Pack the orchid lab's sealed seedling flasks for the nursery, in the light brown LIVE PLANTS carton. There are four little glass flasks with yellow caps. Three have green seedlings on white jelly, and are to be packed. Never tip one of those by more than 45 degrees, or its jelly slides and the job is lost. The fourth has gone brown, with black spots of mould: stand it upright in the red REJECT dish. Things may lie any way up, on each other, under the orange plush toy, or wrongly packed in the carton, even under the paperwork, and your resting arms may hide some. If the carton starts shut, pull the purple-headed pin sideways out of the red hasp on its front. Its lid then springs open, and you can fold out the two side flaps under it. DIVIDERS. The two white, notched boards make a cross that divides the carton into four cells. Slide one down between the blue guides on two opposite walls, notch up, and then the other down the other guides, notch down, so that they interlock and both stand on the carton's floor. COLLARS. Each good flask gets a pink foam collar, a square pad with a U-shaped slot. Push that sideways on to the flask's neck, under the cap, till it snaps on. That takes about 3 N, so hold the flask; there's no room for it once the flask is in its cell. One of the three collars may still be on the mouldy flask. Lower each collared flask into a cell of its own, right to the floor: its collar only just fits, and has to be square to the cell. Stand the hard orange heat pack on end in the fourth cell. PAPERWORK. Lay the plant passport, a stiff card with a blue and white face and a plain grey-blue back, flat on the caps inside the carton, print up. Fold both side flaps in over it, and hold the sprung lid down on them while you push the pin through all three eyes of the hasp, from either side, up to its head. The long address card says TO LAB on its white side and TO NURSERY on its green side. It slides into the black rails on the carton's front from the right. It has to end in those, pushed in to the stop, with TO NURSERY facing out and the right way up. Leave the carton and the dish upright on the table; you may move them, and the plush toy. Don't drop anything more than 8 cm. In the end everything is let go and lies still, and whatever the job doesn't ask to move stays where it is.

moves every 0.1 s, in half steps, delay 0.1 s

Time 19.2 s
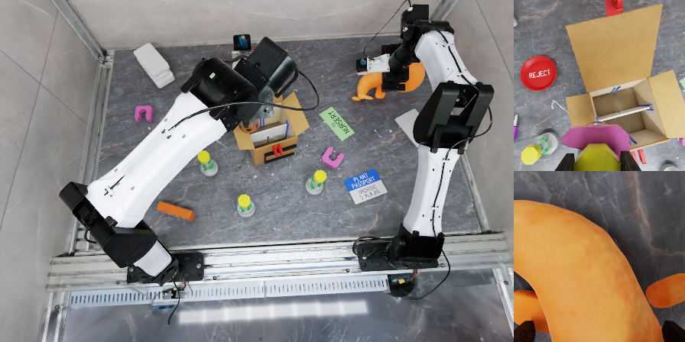C570 R603689396503596527503473596093 L496635339496583556600499508031

R486378465516500504500
R470372454513498511500
R429390439504494530485
R394414428497490549485
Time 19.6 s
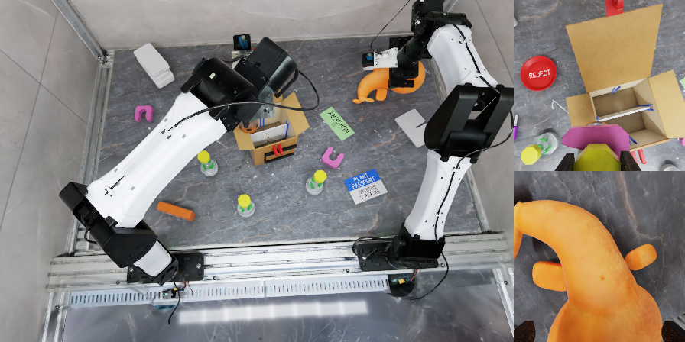C570 R600672390498594533504467594084 L496635339496583556600499508031

R365434420489488563491
R351442414485484573500
R348438412485484577500
R352432411485484577500
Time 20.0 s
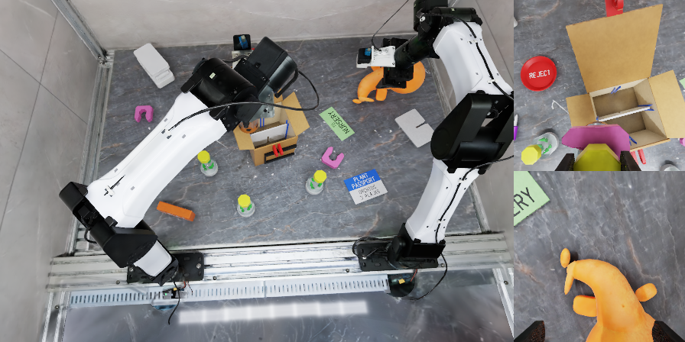C570 R584667381471592527505474596079 L496635339496583556600499508031

R354422417491484577500
R353416423495484578500
R353414423493484579500
R356412426493484579500
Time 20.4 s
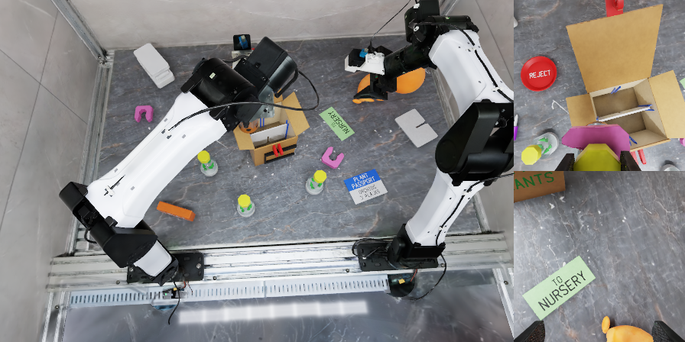C570 R562659367437576516505483598079 L496635339496583556600499508031

R361412427493484579500
R364412424491484579500
R373410428492484575500
R379408434494484573500
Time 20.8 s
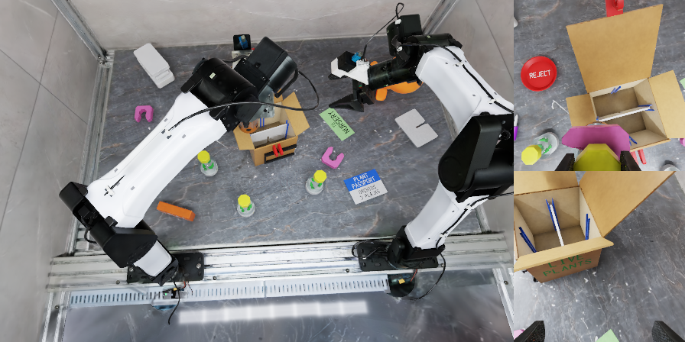C570 R545654356418556508503491600079 L496635339496583556600499508031

R394410443496484566500
R406414448497486561500
R420418454499486554500
R429420456500488550500
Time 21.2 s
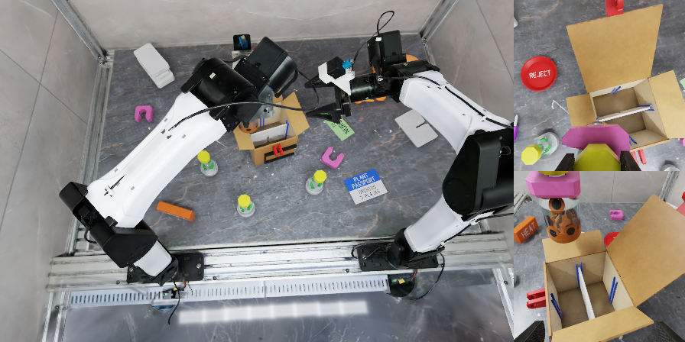C570 R529648347405531501500498600079 L496635339496583556600499508031

R439420459503488547500
R445422460504488545500
R448434465503488539500
R450448471499490534500
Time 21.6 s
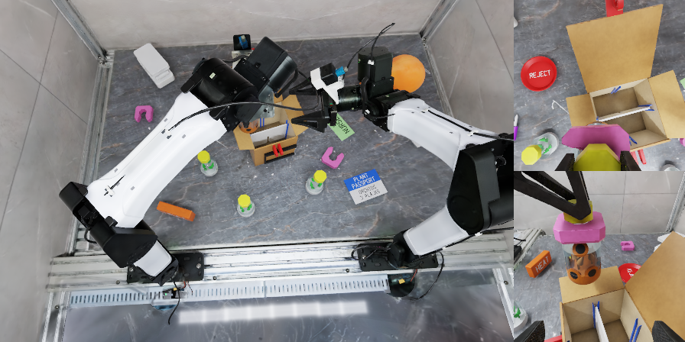C570 R521645342401516497497501600079 L496635339496583556600499508031

R451456474500494529500
R453472480498496523500
R451478489501498516500
R451474497503500512500
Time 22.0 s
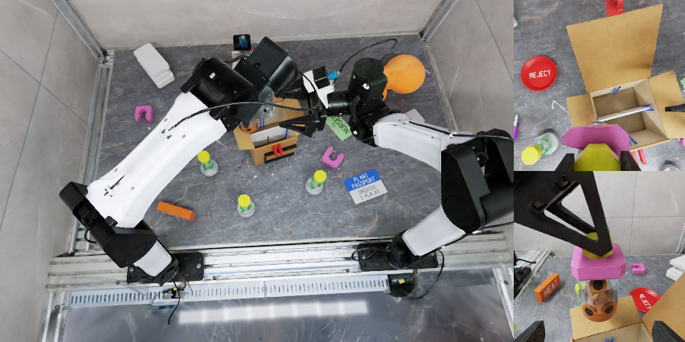C570 R512641337400504492492503600079 L496635339496583556600500508031

R466474499507500509500
R478476504506500507500
R490480509506502507500
R494486508505502505500
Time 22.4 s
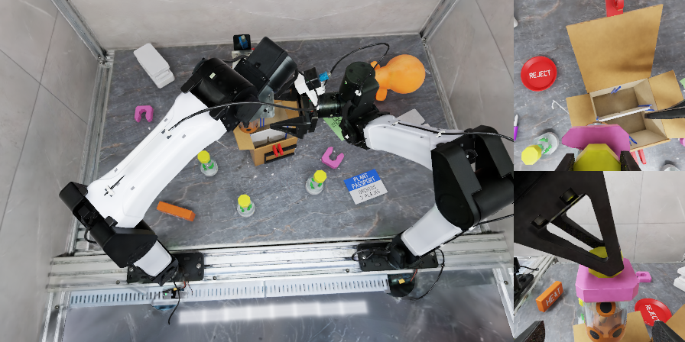C570 R510640336400503491492502600079 L496635339496583556600500508031

R493488506505502503500
R493490506
R495490505
R497494503
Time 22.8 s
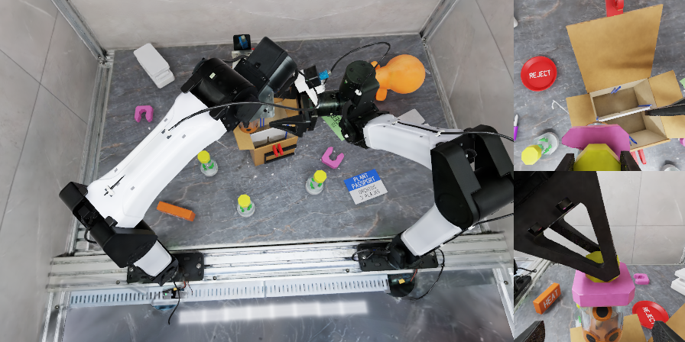C570 R509639337400502492492500600079 L496635339496583556600500508031

hold
hold
hold
R484498501499498502500
R470498502497496503500
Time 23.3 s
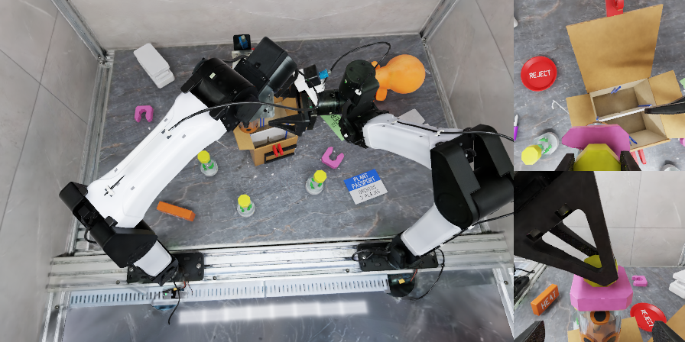C570 R508638337400501492492500600079 L496635339496583556600500508031

R455498502497494503500
R451498502
R465496500
R477498498500500500500
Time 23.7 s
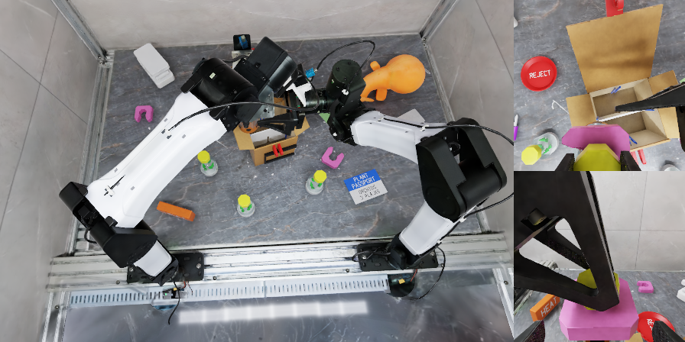C570 R500638337401500488488501599079 L496635339496583556600500508031

R492500500
R497502505
R501504504
R501506502
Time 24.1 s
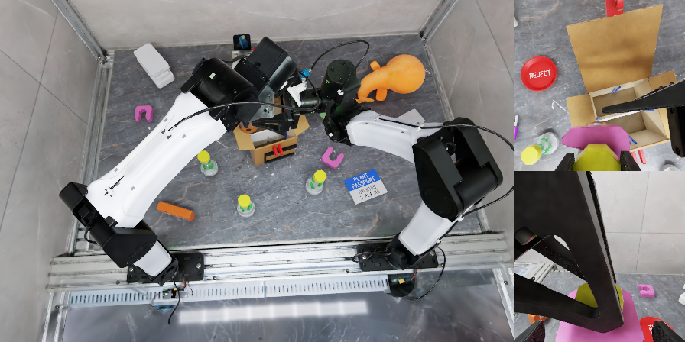C570 R499638337401500489489500599079 L496635339496583556600500508031

R501504502
R501504502
R501504502
R501504502
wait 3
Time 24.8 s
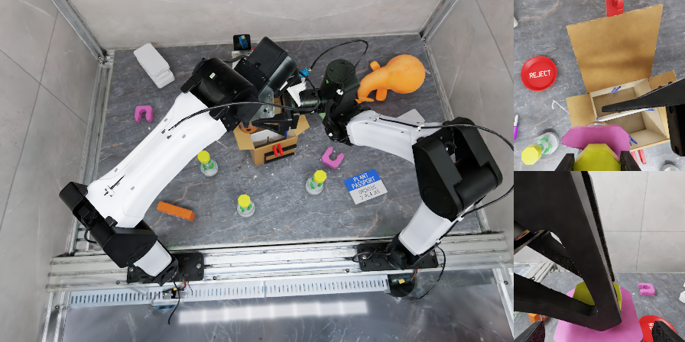C570 R499638337401500489489501599079 L496635339496583556600500508031

hold
R502500499500500500460
R502500499500500500460
R500500500500500500460
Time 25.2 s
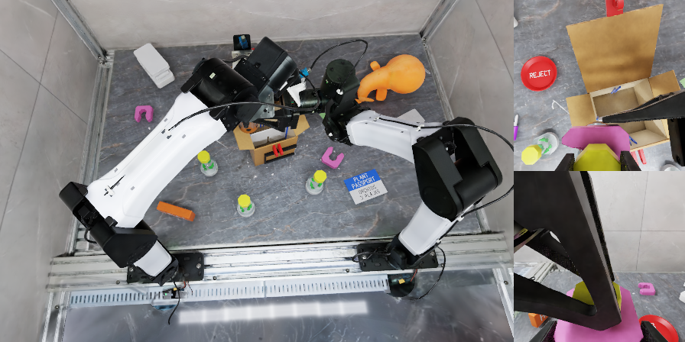C570 R499638337401500489489501599053 L496635339496583556600500508031

R502500499500500500460
R502500499500500500460
R500500500500500500460
hold
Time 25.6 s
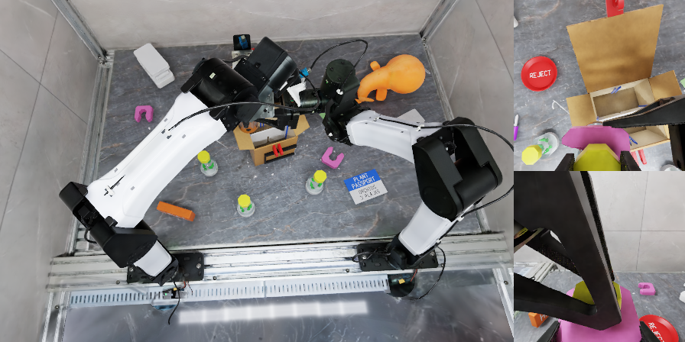C570 R500638337401500488488501599053 L496635339496583556600500508031

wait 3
R508500500
R515500500
R524500497
R531498493500496500490
R538498495
R540496495500498500490
R549498496
R555498497 L493500498
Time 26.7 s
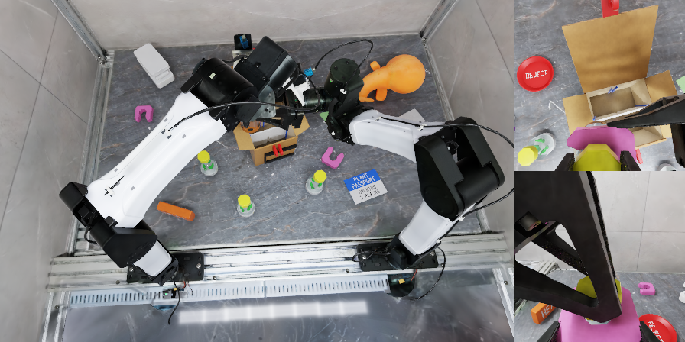C570 R503638337401500488488500599053 L497635339498583556600498507031

R561502501 L493500498
R561504503 L494498500
R544500500498500499490
R529496494 L502496501
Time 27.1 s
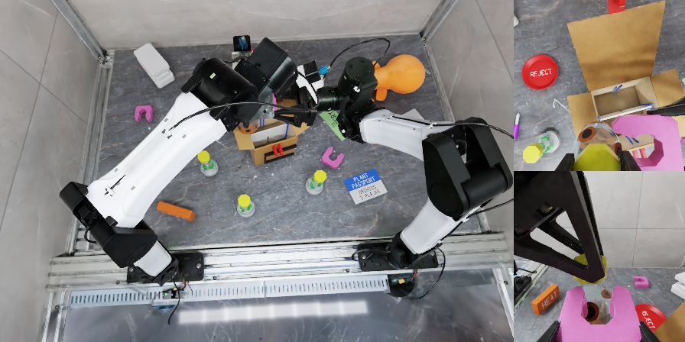C570 R511640341400501491491502600053 L495635338495583556600501508031

R513490486 L505496503
R510488483 L505496503
R508488485 L505496503
R508488485 L505496503
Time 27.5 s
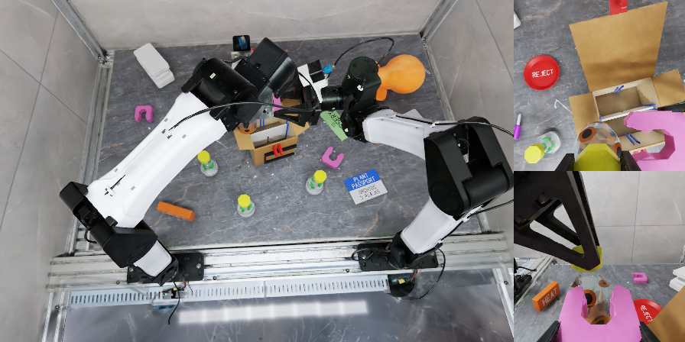C570 R512640341400501490490503599053 L495635339495583556600501508031

R508488485 L505496503
R509488487 L505496503
R506488492 L504498501
R503494497 L504496501
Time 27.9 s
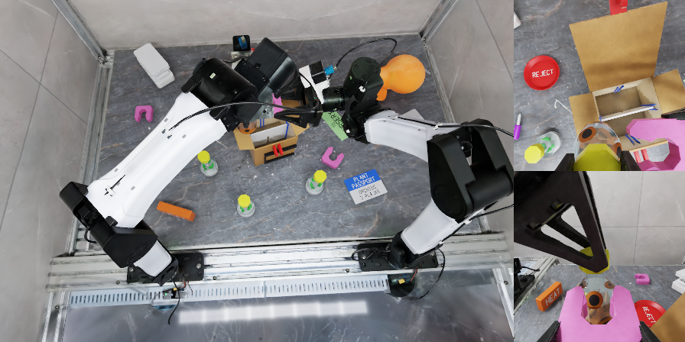C570 R512638339401501489489501599053 L495635339495583556600501508031

L504498501
L504498501
L504498501
hold
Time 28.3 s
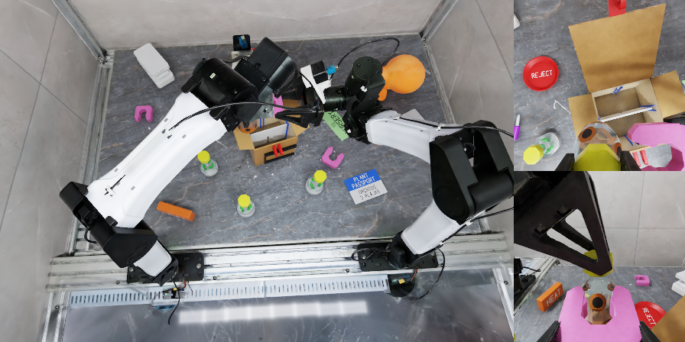C570 R513638339401501489489501599053 L496635339495582556600500508031

hold
hold
hold
hold
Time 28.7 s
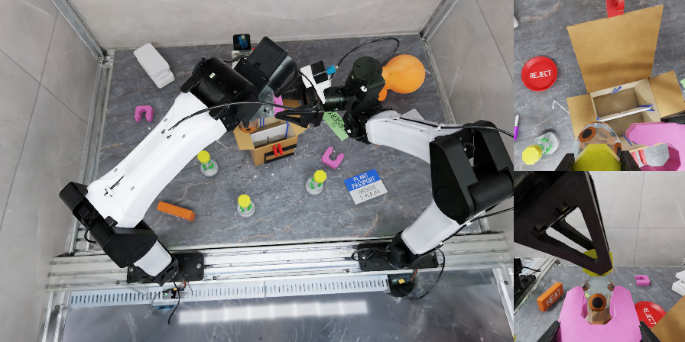C570 R513638339401501489489501599053 L496635339496583556600500508031

R520514511497516497490 L488496510500498500490
R540526522496530493490 L476492519500496500490
R583542535495554489490 L446492543500490500490
R613548545496572485490 L422498562496486501490
R636556547495584483490 L402504578496482501490
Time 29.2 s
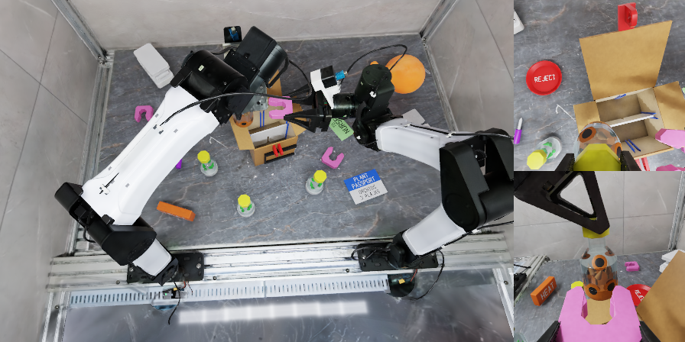C570 R524645341401506509510509599053 L489632344494582557599498514031

R640558547495586481490 L394506586496480501490
R636558547494582479490 L395524584496480501490
R632556546494580479490 L401536582496482501490
R630556542496578478490 L420562569502486499490
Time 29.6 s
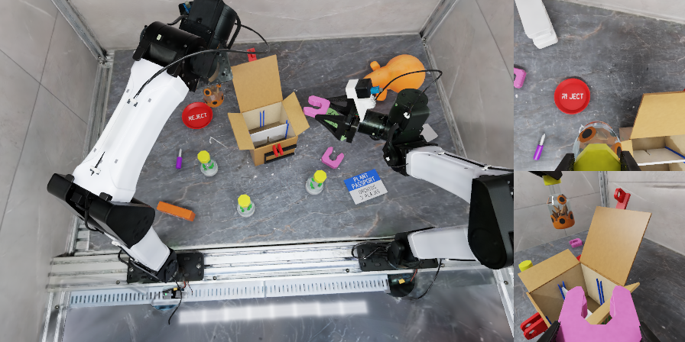C570 R549655346418518554556512582053 L466634360485582555595498530031

R634556541494578479490 L438580561505490496490
R641552543496580480490 L454614551503494497490
R648546545500582479490 L461624546503496497490
R645560542499580482490 L463620544505494496490
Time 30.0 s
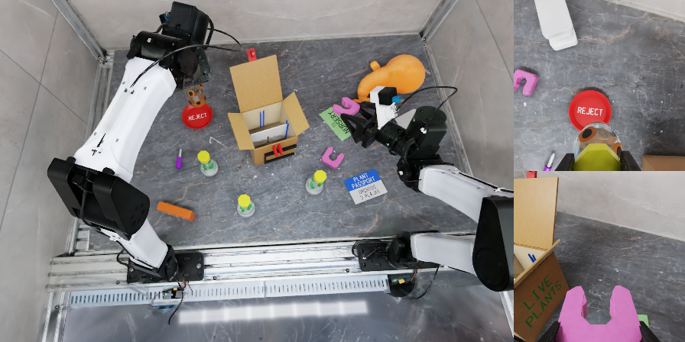C570 R570665350448530580585509552053 L456653366481584550593500536031

R643570541499580484490 L462616542506492498490
R629574538499572484490 L476594532506494498490
R622574534498568486490 L488580522
R598548530505552488490 L499554511
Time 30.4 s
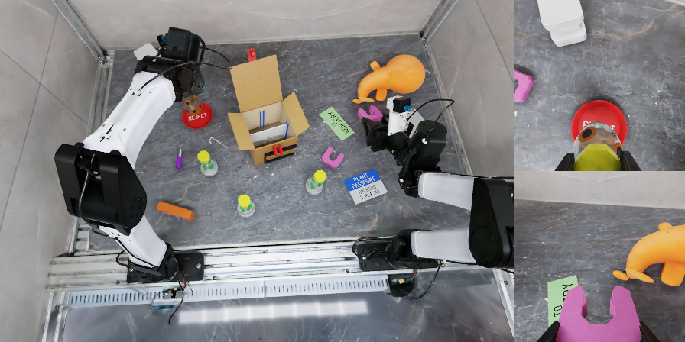C570 R586680353478540589597505522053 L451666369479584550592499540031

R577530528509542489490 L502534506
R546516522512526492490 L501526504
R524510518513514494490 L502524499
R513510515513506496490 L501524496
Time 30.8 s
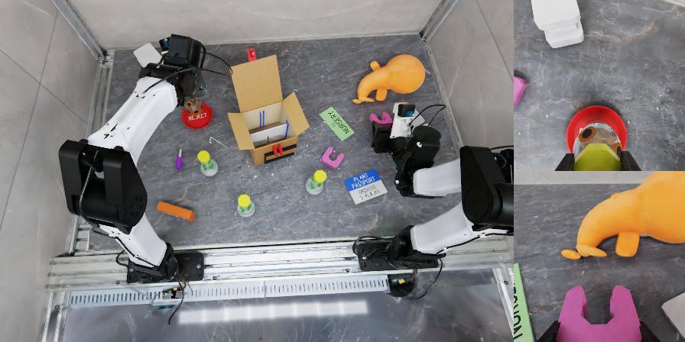C570 R594688355493542590600502507053 L452667371480582553592497540031

R508510514512504497490 L500524494
R506502513512502497490 L500526492
R506490513513502496490 L500526492
R503484512513502496490 L500522492
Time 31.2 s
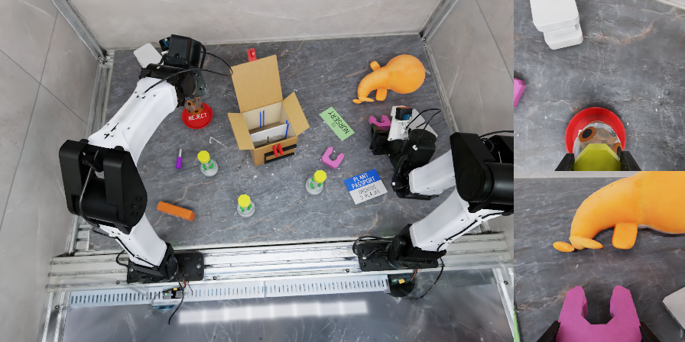C570 R594691355494541591600501506053 L452668371480582553592497540031

R505486509510502497490 L501514496
R504492507508502498490 L499508498
R502494508506502498490 L500506500
R502496506 L500504500
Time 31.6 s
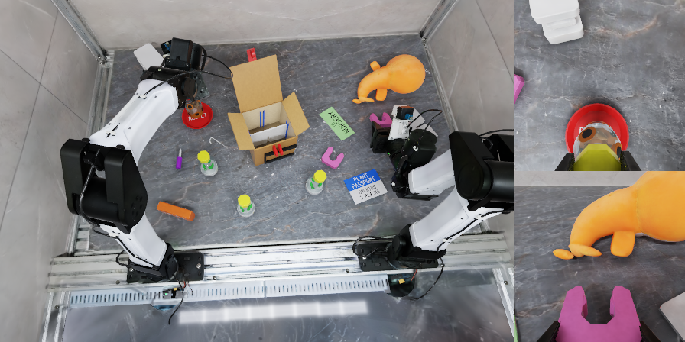C570 R595690356495538592600501505053 L452670370480583552592498539031

R501496504
R499496504
hold
hold
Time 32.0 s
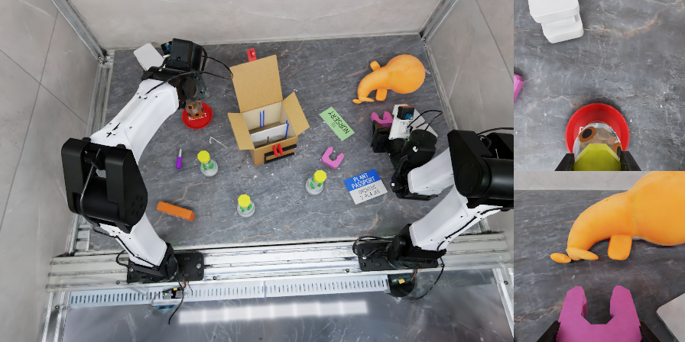C570 R595689356496537593600500505053 L452670370480583552592498539031

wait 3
L498512501
R501502502502498499490 L499522502499500498490
R501508504 L499536502
R499512504 L499542502
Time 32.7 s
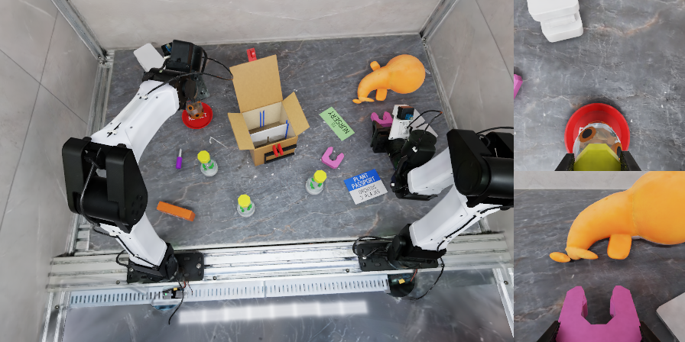C570 R595691356496538592600500505053 L452673370480583551592498539031

R499512504 L501532502
R500510506506500498490 L501518502
R499512504506500498490 L501504504
R499514504
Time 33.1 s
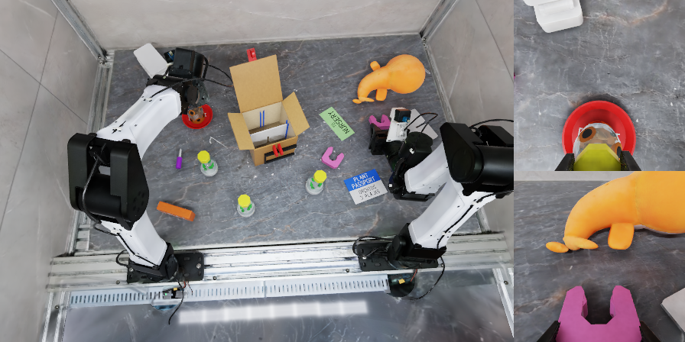C570 R595695356496539592600500505053 L452677370480584551592498539031

R499506504
R501506502504498499490
R500504500
R499504498
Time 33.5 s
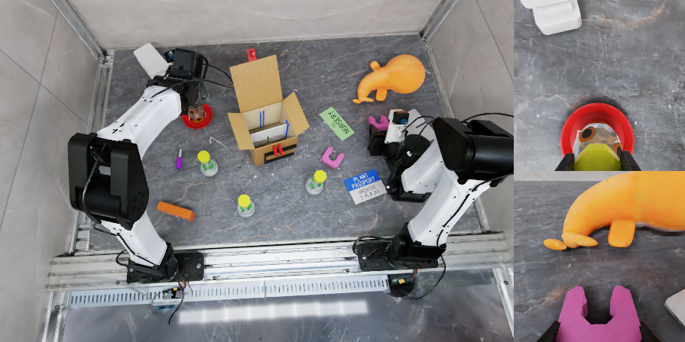C570 R595696357496536593600500505053 L452677370480583552592497539031

R498504499
R498504499
R499504498
R499504498
R499504498
R499504498
R499504498
R499504498
R499504498
R499504498
R499504498
R499504498498500501518 L499500498498500499520
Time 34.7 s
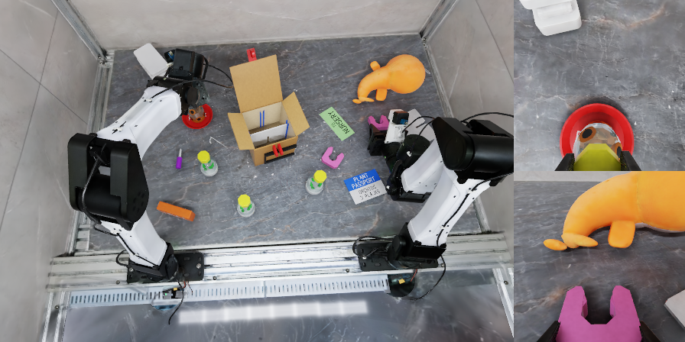C570 R595696357496536593600499505053 L452677370480583552592497539031

R499504498498500501518 L499500498498500499520
R499504498498500501517 L499500498498500499518
hold
hold
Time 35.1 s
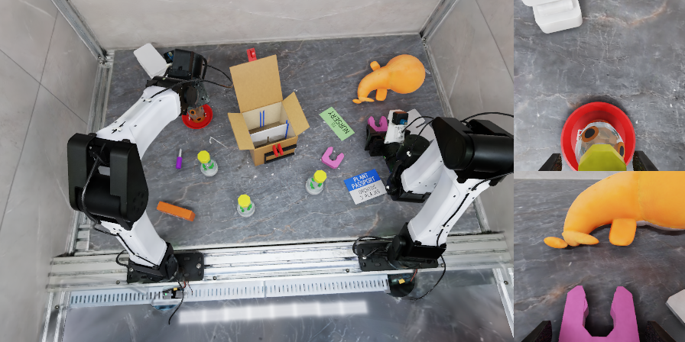C570 R595697357495537593600500505070 L451678370481584551592497539049

L503496503
L501496504
R499496490496500501500 L509466493
R498492480492500502500 L518438482
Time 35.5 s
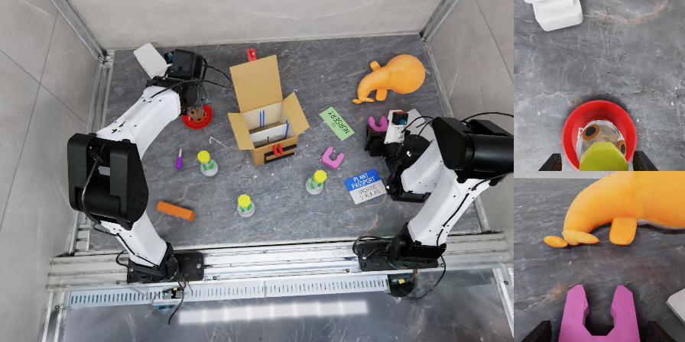C570 R595697357495538592600500505070 L451678369481584550592498539049

R498476470487498499500 L516430483
R497456468485494500500 L513428488
R502454479480492495525 L509450493
R505472482471490494525 L505474495
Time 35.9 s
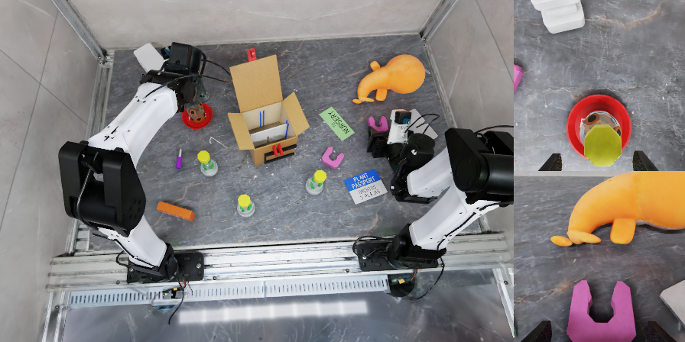C570 R595689354494540591600499507081 L452670367481584551592496540049

R510504478456488490513 L505486496
R514518475445486489500 L506484500
R516520468438484488500 L507484504
R514518463437482489500 L507482504
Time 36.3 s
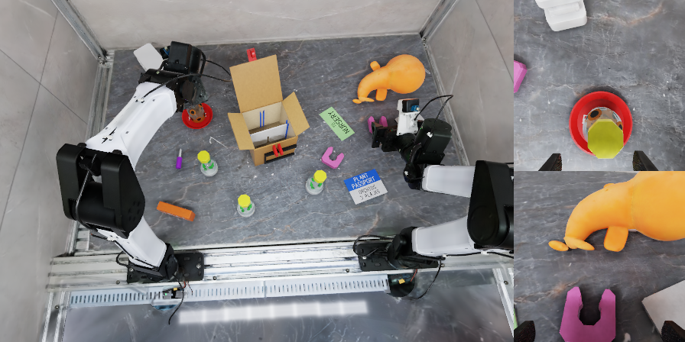C570 R599685354493559581599494512093 L452670366481585549592497540049

R520524453429482485500 L505482505
R525530447422482483500 L502484506
R528520444418482482500 L499488502
R533516441413482481500 L497492503
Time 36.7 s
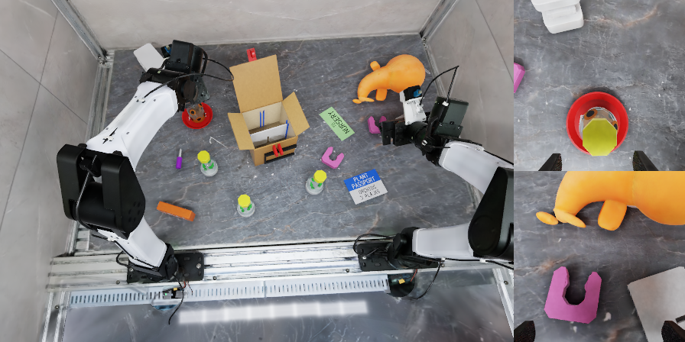C570 R604684354494581559597491522093 L453668367481584551592497540049

R535512434407480479500
R538506429404478477500
R536498429402476476500
R534492428400474477500
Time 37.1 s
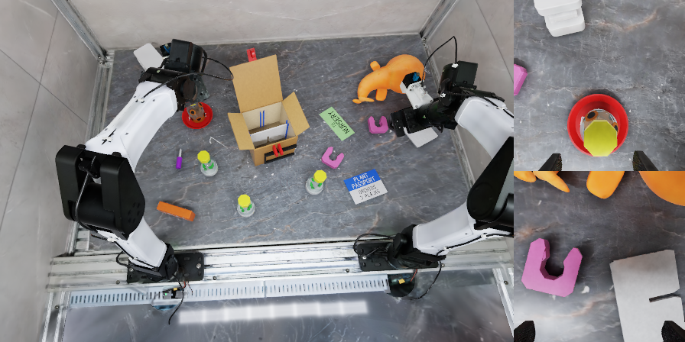C570 R610682354499596528594491533093 L453668367481584551592497540049

R532488439406474475500
R533486447412474475500
R545502448424478482500
R561518445436484487500
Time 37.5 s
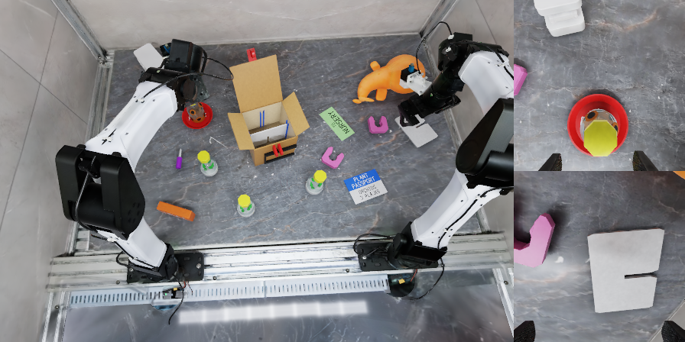C570 R618682356510599491589495546093 L453668367481584551592497540049

R568544447454492492500
R573562458472498496500
R551558469482500497500
R527552478489498499500
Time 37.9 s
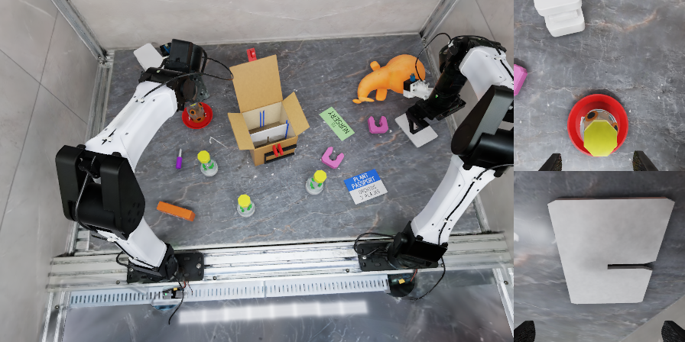C570 R629691352512597480589498546093 L453668367481584551592497540049

R508534483491496498500
R499520488492496500500
R497508488492496500500
R496506485492496500500
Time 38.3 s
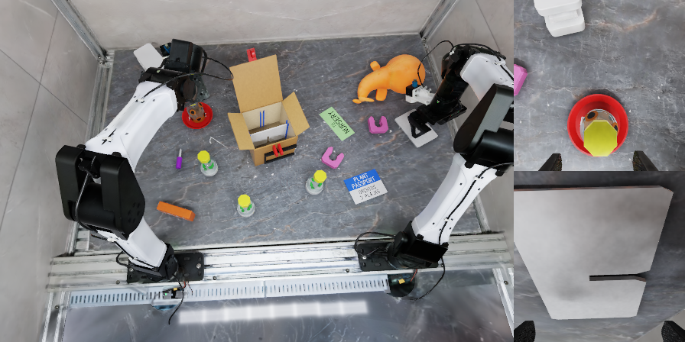C570 R630694353513597481589498546093 L453668367481584551592497540049

R495504483490496501500
R495504483490498501500
R493504481490498501500
R495504481490498501500
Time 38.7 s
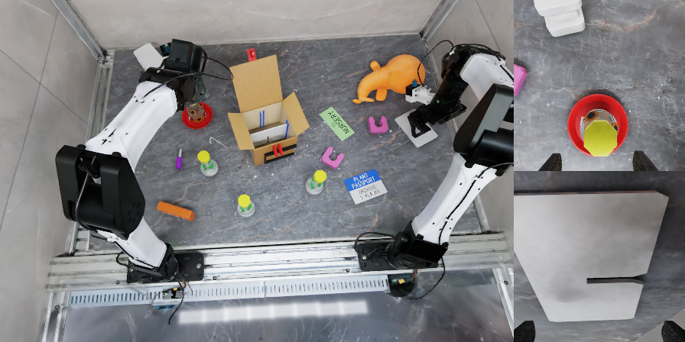C570 R630694353513597481588497547093 L453668367481584551592497540049

R495504483490498501500
R496502485492500500500
R497502488
R496500495
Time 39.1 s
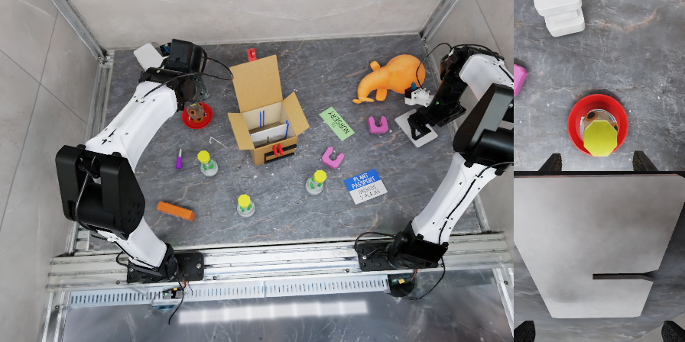C570 R630694351513596477588499547093 L453668367481584551592497540049

hold
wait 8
R502506501
R502514501
R503526503
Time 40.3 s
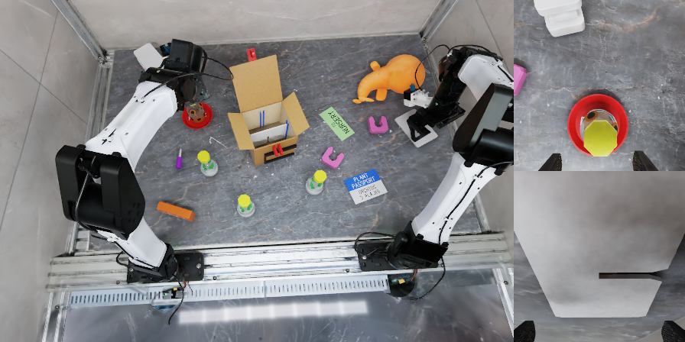C570 R629695350513596475588500547093 L453668367481584551592497540049

R505532505502498499500
R506532507
R506530507
R504522507
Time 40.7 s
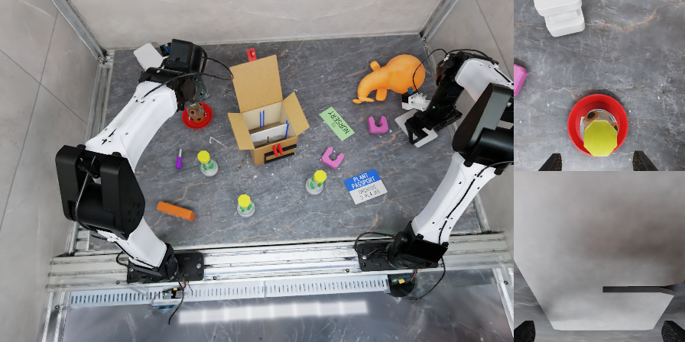C570 R629699349513596476588500547093 L453668367481584551592497540049

R506516507
R504510507
R505510505
R504510505
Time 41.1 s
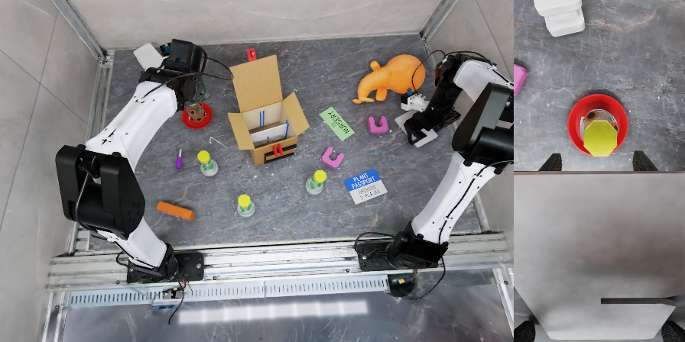C570 R629699350513596476588500547093 L453668367481584551592497540049

R504510505
R503508503
R503506503
R503506503
R503506503
R503506503
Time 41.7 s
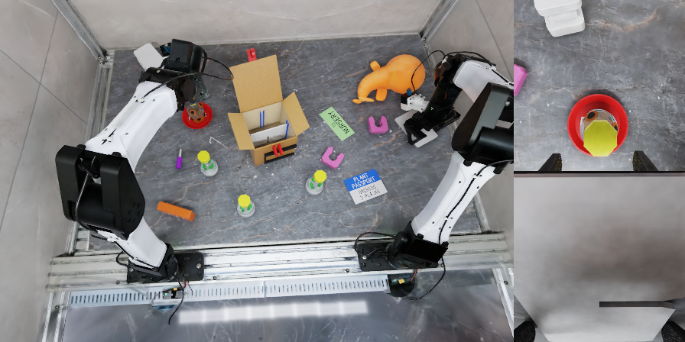C570 R629700350513596476588499548093 L453668367481584551592497540049

R501506504
R501506504
R501504502
R501504502
R501504502
R501504502
R501504502
R501504502
R501504502500500500460
